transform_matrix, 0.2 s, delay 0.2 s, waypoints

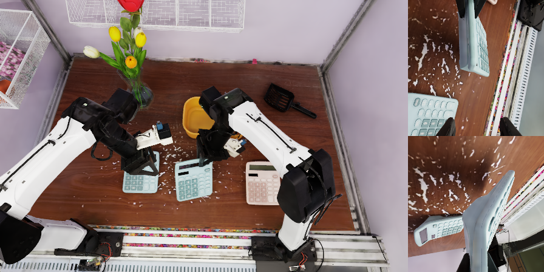R 231 -36 148, -35 39 -85, -92 -33 23, 14. L 197 99 194, -22 -53 -82, -88 -26 40, 45. Camera -19 -35 840, 44 -1 -90, 2 -100 2
right matrix: 0.193 -0.916 -0.351 0.231 -0.858 -0.332 0.393 -0.036 -0.476 0.225 -0.850 0.148; gripper: 0.014
left matrix: 0.426 -0.878 -0.220 0.197 -0.806 -0.258 -0.532 0.099 0.410 0.404 -0.818 0.194; gripper: 0.045

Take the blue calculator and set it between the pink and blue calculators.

right matrix: 0.092 -0.921 -0.378 0.240 -0.838 -0.277 0.470 -0.019 -0.538 0.274 -0.797 0.143; gripper: 0.000
left matrix: 0.386 -0.917 -0.094 0.227 -0.773 -0.266 -0.576 0.074 0.504 0.295 -0.812 0.197; gripper: 0.046
